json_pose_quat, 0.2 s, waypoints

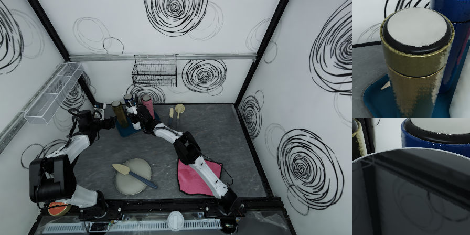R 535 207 167, 74 63 -23, 65 -76 1, 64. L 451 326 207, 89 -18 -42, -20 -98 0, 83. Camera -133 -56 881, 65 -2 -76, -2 -100 0
{"right": {"position": [0.535, 0.207, 0.167], "rotation": [0.212, -0.733, -0.275, -0.585], "gripper": 0.064}, "left": {"position": [0.451, 0.326, 0.207], "rotation": [0.055, 0.839, -0.085, 0.534], "gripper": 0.083}}

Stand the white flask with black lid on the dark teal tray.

{"right": {"position": [0.534, 0.212, 0.177], "rotation": [0.223, -0.716, -0.271, -0.604], "gripper": 0.023}, "left": {"gripper": 0.084}}
